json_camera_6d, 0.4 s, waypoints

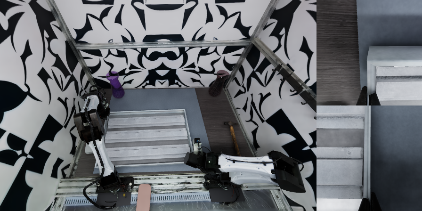R 219 303 828, -3 6 100, 100 -4 3, 2. L -383 95 975, 0 60 80, 100 -3 3, 2. Camera 880, 0 -60 -80
{"right": {"position": [0.219, 0.303, 0.828], "rotation": [-0.037, -0.998, 0.057, 0.999, -0.036, 0.029], "gripper": 0.002}, "left": {"position": [-0.383, 0.095, 0.975], "rotation": [-0.043, -0.800, 0.599, 0.999, -0.034, 0.026], "gripper": 0.002}}

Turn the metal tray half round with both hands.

{"right": {"position": [0.220, 0.287, 0.807], "rotation": [-0.040, -0.997, 0.059, 0.999, -0.039, 0.025], "gripper": 0.000}, "left": {"position": [-0.383, 0.082, 0.953], "rotation": [-0.041, -0.797, 0.603, 0.999, -0.026, 0.034], "gripper": 0.000}}
